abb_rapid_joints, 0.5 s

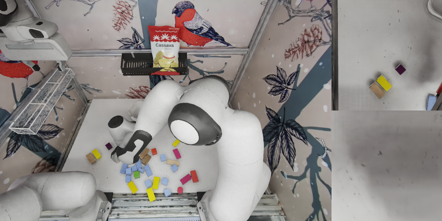R joints 42 24 17 -131 -18 153 57, 266 154 80, 2 -1 -100, 87 -49 2, 60. L joints 2 -34 4 -116 2 80 52, 339 353 578, -3 0 -100, -1 -100 0, 78. Camera -120 -58 881, 65 0 -76, -1 -100 0
T_ROB_R: MoveAbsJ [42.0,24.1,16.6,-130.7,-17.7,153.2,57.1], vmax, fine, tool0;
T_ROB_R: g_MoveTo 60.4;
T_ROB_L: MoveAbsJ [2.4,-33.9,3.7,-116.0,2.3,80.4,51.5], vmax, fine, tool0;
T_ROB_L: g_MoveTo 77.6;

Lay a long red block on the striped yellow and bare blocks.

T_ROB_R: MoveAbsJ [41.9,23.5,17.3,-131.0,-14.7,153.0,54.9], vmax, fine, tool0;
T_ROB_R: g_MoveTo 53.8;
T_ROB_L: g_MoveTo 78.0;
